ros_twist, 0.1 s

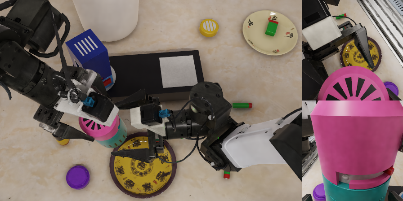R 214 52 146, -7 99 -8, 99 8 14, 89. L 209 82 221, -17 -62 -77, -89 44 -16, 66. Camera 3 -2 745, 41 -2 -91, -1 -100 2

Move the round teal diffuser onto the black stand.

right_twist: {linear: {x: -0.001, y: 0.030, z: -0.008}, angular: {x: 0.00, y: 0.00, z: 0.00}}
right_gripper: {position: 0.089}
left_twist: {linear: {x: -0.004, y: -0.001, z: 0.001}, angular: {x: -0.04, y: -0.02, z: 0.02}}
left_gripper: {position: 0.025}
